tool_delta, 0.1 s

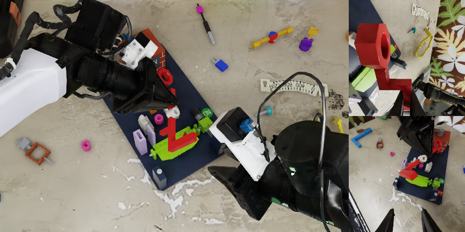R 85 501 180, -60 64 48, 63 1 77, 39. L 2 555 318, 79 61 0, 61 -79 1, 9. Camera 709, 2 89 46, 100 -2 0

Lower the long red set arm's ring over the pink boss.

R509500510491505522501 L498498504495501504491
